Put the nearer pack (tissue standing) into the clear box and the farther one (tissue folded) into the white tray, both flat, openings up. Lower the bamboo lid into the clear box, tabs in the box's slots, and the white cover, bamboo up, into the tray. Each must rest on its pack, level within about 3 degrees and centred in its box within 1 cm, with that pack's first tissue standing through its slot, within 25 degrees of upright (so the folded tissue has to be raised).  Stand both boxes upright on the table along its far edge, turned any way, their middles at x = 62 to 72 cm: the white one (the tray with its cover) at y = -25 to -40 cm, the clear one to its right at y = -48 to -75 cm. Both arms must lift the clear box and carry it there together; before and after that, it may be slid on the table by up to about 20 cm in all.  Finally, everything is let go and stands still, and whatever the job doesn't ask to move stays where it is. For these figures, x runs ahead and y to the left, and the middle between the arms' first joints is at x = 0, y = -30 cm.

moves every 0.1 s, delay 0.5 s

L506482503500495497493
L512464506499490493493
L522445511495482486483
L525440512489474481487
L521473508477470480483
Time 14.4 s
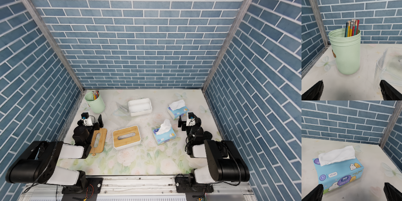C550 R566668359506516599599485497092 L405666360486514598599503513092

L514510500467468483489
L502540489465472490490
L495549481469477495495
L492541477476481498494
L495525482483484498500
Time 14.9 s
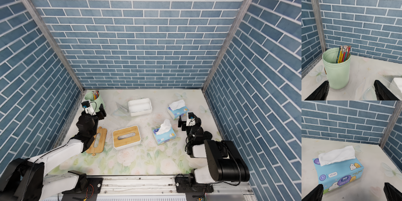C550 R566668359506516599599485497092 L418639368477515596595484525069

L501513488488486497494
L503508491490487497500
L503507492490488497494
L503507492490488497500
L503507492491488497494
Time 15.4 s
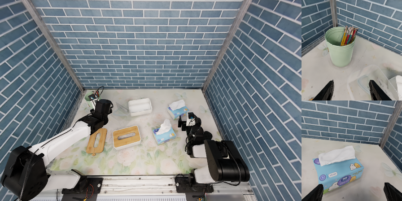C550 R566668359506516599599485497092 L421650366459549577584488553056

L504508491491488497495
L505508491491489497494
L506508492490489497500
L506508492490490497494
L507509491490490497495
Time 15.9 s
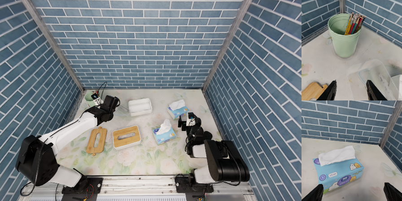C550 R566668359506516599599485497092 L424653366453560565576488564048

L507510490489490497493
L508509490489490497500
L506514487487491498494
L503520481485491499500
L500517481487493501500
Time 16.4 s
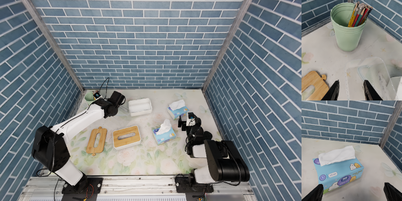C550 R566668359506516599599485497092 L428655367450568554566490574038

L499511484491496501500
L499503488494498502500
L499499491496499502500
L500499493497500502500
L500499494497500502500
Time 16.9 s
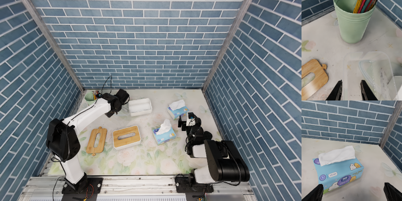C550 R566668359506516599599485497092 L430660366448576540557496582031

L500499495498500502500
L499499497
L499500498
hold
hold
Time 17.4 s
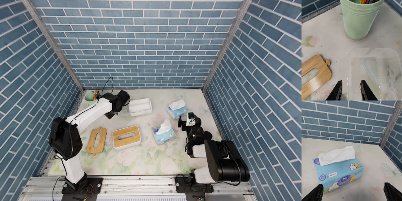C550 R566668359506516599599485497092 L430661364448577537556498583031

hold
hold
hold
hold
L498508502
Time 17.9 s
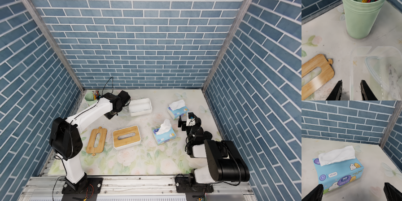C550 R566668359506516599599485497092 L430661362447577536556500583031

L495515503
L494522503
L492525504
L494522505
L493520505
L493518505
L493518505
L493517504
L492517504
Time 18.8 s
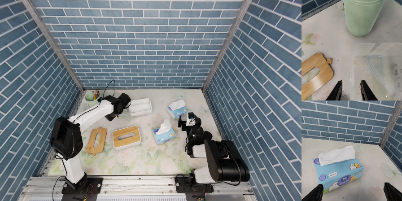C550 R566668359506516599599485497092 L430667362447577536556501583031

L493509502
L494501501
L494498500500500501470
L494498500500500501470
L494498501500500501488
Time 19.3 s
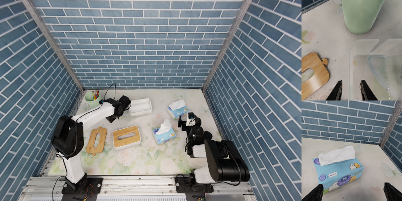C550 R566668359506516599599485497092 L430673363447577536556500583031

L495498501
L495498501
L495499501
L495499501
L496499500
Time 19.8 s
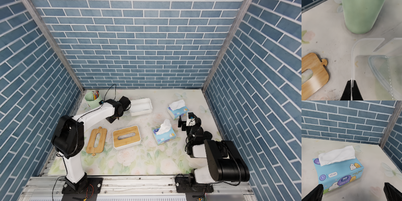C550 R566668359506516599599485497092 L429673363447577536556500583002

L497499499
L498499498
L500497502501503500499
L502495505502506500499
L504494510502511500499
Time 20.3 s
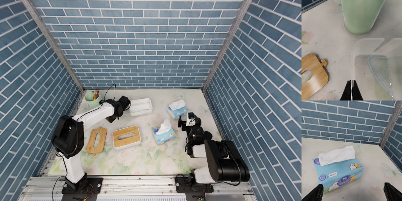C550 R566668359506516599599485497092 L429673364447577536556500583002

L506494514502515500499
L508494516502516500499
L509494515502515499499
L509496511501512499499
L509498506500508498499
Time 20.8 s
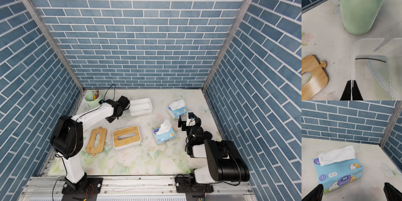C550 R566668359506516599599485497092 L429673365448576539560500580002

L508500503499505498499
L507502500498504498499
L507502499498503498529
L507502499498503498529
L507502499498502498520
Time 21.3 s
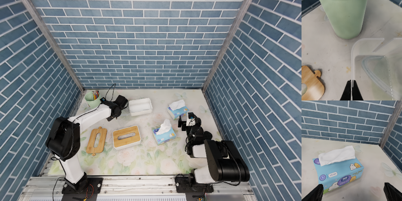C550 R566668359506516599599485497092 L429673369453575546570500571002

L507502499499502497500
L507502500499502497500
L507502500499502497500
L508493499500501497500
L509484497
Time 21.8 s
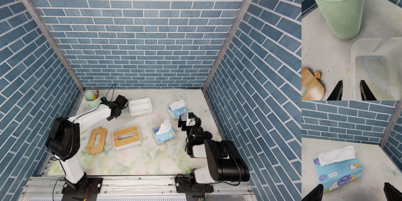C550 R566668359506516599599485497092 L429673369453575546571502570030

L509470495
L511459495
L512453493502500497500
L510453490
L506468490
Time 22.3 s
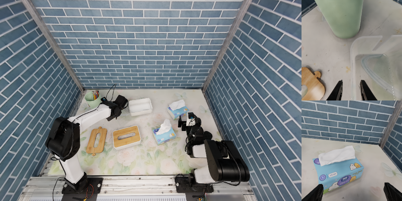C550 R566668359506516599599485497092 L429673368453576545572503569030

L503483491
L502493493
L503495496
L504494499
L505494499
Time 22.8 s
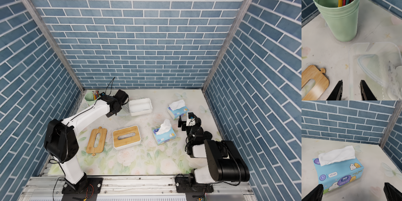C550 R566668359506516599599485497092 L432658368455576547572501569030

L505494500
L504494501
L502495501
L500496501
hold
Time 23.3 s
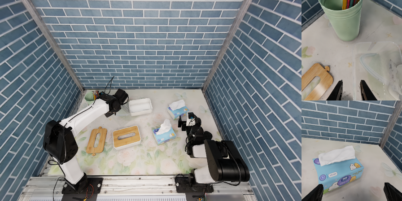C550 R566668359506516599599485497092 L432658366454577545572503569030

hold
hold
hold
L510498498503506500500
L521494495506513500500
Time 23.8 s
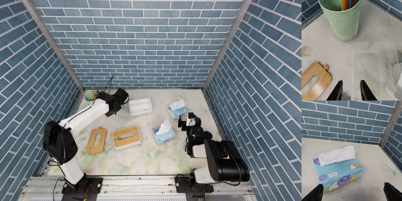C550 R566668359506516599599485497092 L433657366455577546572501569030

L538494489510523500511
L550494488512531500511
L557497489513536501512
L561499492514539502507
L562502493514540503511
L563502493514541503508
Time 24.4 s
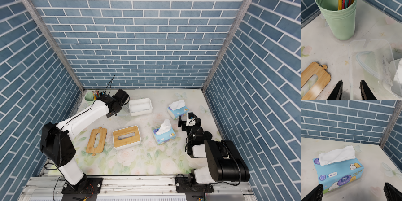C550 R566668359506516599599485497092 L438655363461575553578497562035

L564501493514542503511
L565500491514543502507
L566501489514543502510
L567501487514544502507
L566503484514544502512
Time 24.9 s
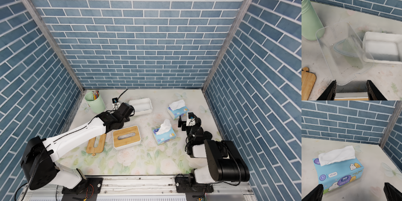C550 R566668359506516599599485497092 L459656354491567574598495518053

L566505481514543502509
L557506481513538502510
L550508482511534502505
L540511484509529502505
L534512484508525501500
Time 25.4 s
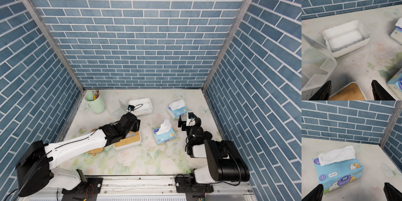C550 R566668359506516599599485497092 L480660347528560575594500466069

L530514482507524501500
L528515481507523500500
L526516480507523500506
L524516478507522500506
L523517477507522500507
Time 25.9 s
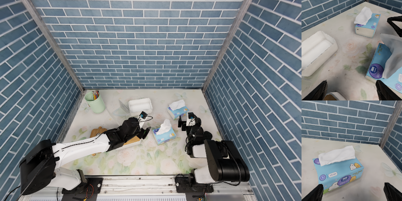C550 R566668359506516599599485497092 L496661340554554565574507433080

L523517476507523499500
L528519481507521499505
L532520486507520499500
L533522494505515499500
L532520501503510498500
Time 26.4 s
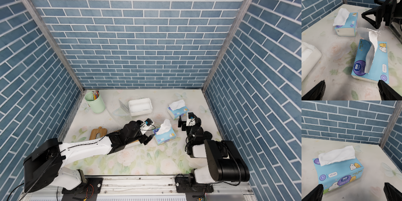C550 R566668359506516599599485497092 L503665333567552553555512417087

L525508505504506496500
L518500503504504495500
L511496501504504495500
L510496500503503496500
L509498500503503496500
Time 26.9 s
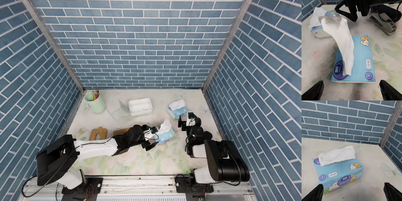C550 R566668359506516599599485497092 L511675328574554540538516409091

L509498500502503497500
L508499500502503497500
L505500500501502498500
L503499500
hold
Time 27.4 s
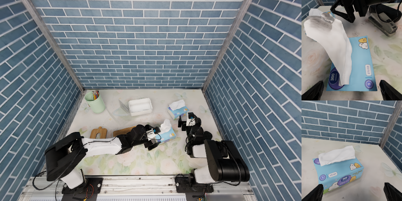C550 R566668359506516599599485497092 L513675329575552540537517409091

hold
hold
L499502500
L499502500
L499502500
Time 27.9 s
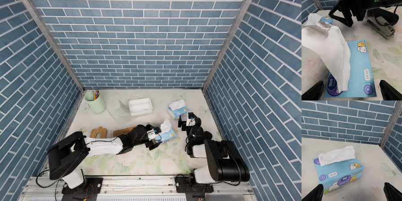C550 R566668359506516599599485497092 L515675329578550539535517408091

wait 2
R500500500500500500460 L500506501
R500500500500500500460 L502511501500500500500
R500500500500500500460 L502514502
R500500500500500500476 L502513501
R500500500500500500485 L500509505
L498507508
L497508508499500499500
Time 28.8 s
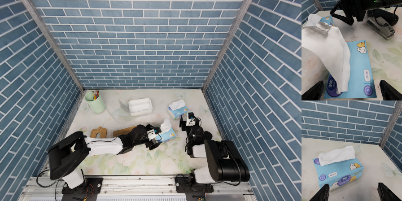C550 R566668359506516599599485497053 L516676329577550539535517408091

L497509507497500498500
L497509507493500497500
L497511505489500496500
L497514503486499496500
L497518500485499497500
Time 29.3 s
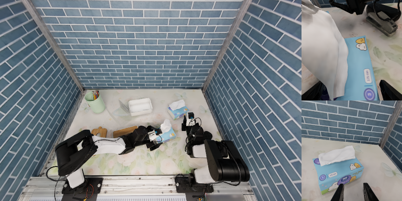C550 R566668359506516599599485497030 L517681329578550538534516407091

L496514497488499499500
L496504497492500499500
L497498498495500499460
L496498499496500500460
L496498500497500500460
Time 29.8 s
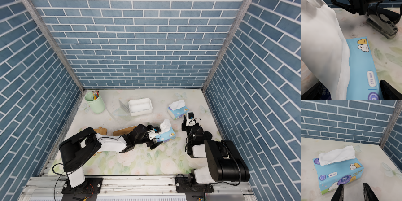C550 R566668359506516599599485497030 L517683331581549534534507406091

L496498500497499500460
L496498500497499500460
L496498500497499500460
L496498500
L497498500
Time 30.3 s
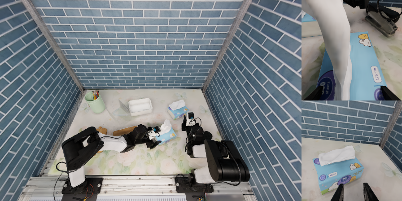C550 R566668359506516599599485497030 L517685331581550531534503406076

L497498500
L498498500
L497479501501500499490
L496460501503500497490
L494444502504498496490
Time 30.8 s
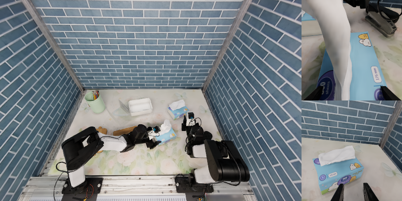C550 R566668359506516599599485497030 L517685330581550530534501406076

L496434505505496494490
L499422516505488494490
L500413527504479494490
R492479503502495499500 L493413536503468495490
R484457507505490499500 L485417538501461496490
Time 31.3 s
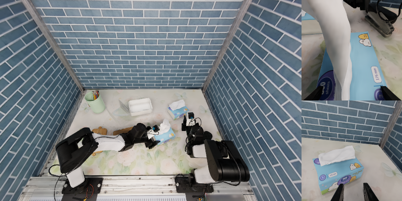C550 R566668359506516599599485497030 L514678330580552530535499406076

R469429511505480498500 L475440535499456498490
R457415514504473497500 L467460533497454500490
R448427513495467495500 L460477532496452501490
R442447511487464494500 L456482532497451502490
R437469511480461493500 L456480531499450500490
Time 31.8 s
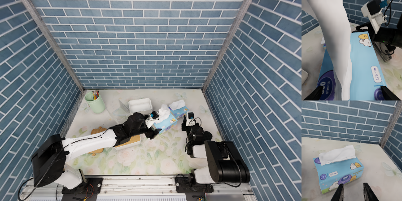C550 R565664359503515599599485499030 L513646338575544550556499417076

R433479510479459493500 L457482529500450500490
R431496509479457493500 L455487526500450500490
R430508505480456493500 L452490523500450500490
R431526502482455493500 L453495519501453501490
R432535500484455494500 L453501515501456503490
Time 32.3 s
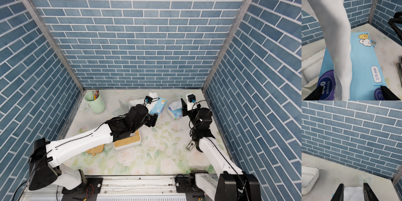C550 R549624368469505595592478531030 L501631349540548578590495458076

R433545499487455495500 L456510510500463505490
R434550499489455495500 L457515508500468507490
R437547499492456496500 L460518505500472508490
R441542499494457497500 L464516504501474509490
R454548488490464499500 L466520502502475509490
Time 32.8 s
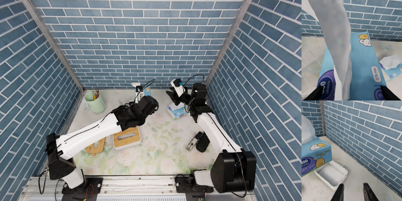C550 R525623376428525565562481576030 L489625357497550586599489510076

R467556476485471499500 L465524501502476510490
R483543470485481499500 L463529499502477510490
R492522476489489501500 L464531498502477510490
R496501484494493502500 L466529498503479511490
R497492489497495503500 L467530497502481512490
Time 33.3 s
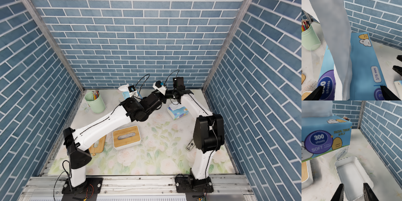C550 R501643384409536520516487598030 L478630359469555578590491542076

R497492491497496503500 L476520498502487512490
R497495492496497503500 L483510500503493511490
R497497493496498503500 L490503502503497511490
R498498496498499502500 L493501503502500511490
R498499498 L493500503502501512490
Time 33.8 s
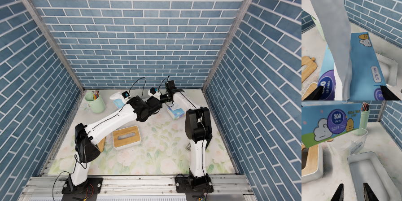C550 R497655378408540503502496600030 L467642357449557564575494566076

L494500504502501512490
L495501503501501511490
L496501503501501509490
L498498502501501506490
L499496501502501503490
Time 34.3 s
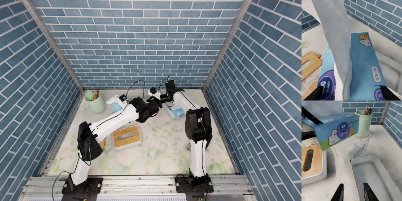C550 R497653376407537500500499600030 L464644356444556561570493571075

L500497500
hold
hold
hold
hold
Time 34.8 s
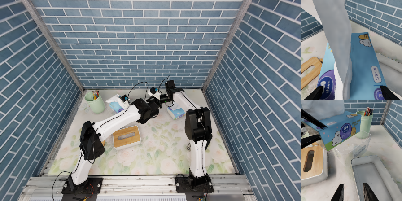C550 R497653376407537500499499600030 L462645357439550562571500570075

hold
hold
hold
R501496504501506499500 L496502504499500499490
R502492509503511499500 L493505507498501498490
